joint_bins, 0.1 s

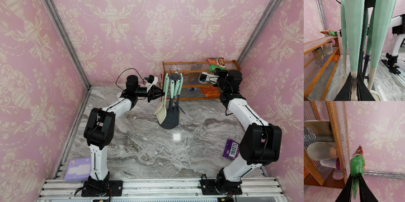R joints -3 96 77 15 -1 -90, 541 -333 329, 100 -4 -9, 9 0 100, 15. L joints -19 117 86 30 73 -1, 419 -19 271, -6 -100 -1, -100 6 2, 11. Camera -121 60 857, 63 -1 -77, -1 -100 1

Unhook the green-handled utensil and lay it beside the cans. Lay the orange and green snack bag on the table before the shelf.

128 127 127 128 128 128 15 128 128 128 128 128 128 3
